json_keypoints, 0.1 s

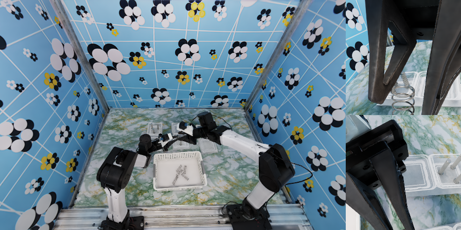R 366 -8 191, 26 81 -53, 97 -22 13, 34. L 369 16 162, 30 -95 -2, -91 -28 -29, 15. Camera -74 84 878, 66 -7 -75, -10 -99 1
{"right": {"points": [335.0, -104.5, 254.8, 339.9, -1.9, 187.2, 392.2, -13.9, 194.4]}, "left": {"points": [332.9, 130.9, 165.3, 352.7, 11.5, 157.2, 384.9, 21.4, 167.6]}}

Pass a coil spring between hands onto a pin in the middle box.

{"right": {"points": [335.1, -104.5, 254.8, 341.7, -2.3, 187.4, 390.5, -13.5, 194.2]}, "left": {"points": [332.8, 130.9, 165.2, 359.6, 13.7, 159.3, 377.9, 19.3, 165.2]}}
